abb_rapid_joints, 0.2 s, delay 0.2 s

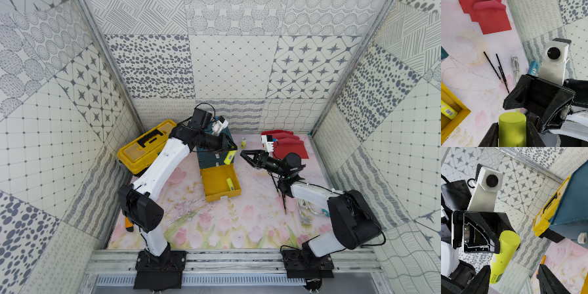R joints 21 88 43 60 -49 73, 340 -40 305, 34 93 16, 47 -2 -88, 46. L joints -28 100 108 -54 38 -26, 353 9 327, 17 -81 -57, -36 -59 72, 24. Camera -110 63 901, 63 -1 -77, -1 -100 0
T_ROB_R: MoveAbsJ [20.6,88.2,42.9,59.7,-48.5,73.4], vmax, fine, tool0;
T_ROB_R: g_MoveTo 45.9;
T_ROB_L: MoveAbsJ [-28.2,100.4,107.5,-54.4,38.1,-25.5], vmax, fine, tool0;
T_ROB_L: g_MoveTo 24.2;

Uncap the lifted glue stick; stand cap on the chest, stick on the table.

T_ROB_R: MoveAbsJ [22.8,86.8,45.2,65.9,-52.5,89.4], vmax, fine, tool0;
T_ROB_R: g_MoveTo 45.8;
T_ROB_L: MoveAbsJ [-25.0,101.3,108.9,-46.1,54.2,-26.6], vmax, fine, tool0;
T_ROB_L: g_MoveTo 0.0;
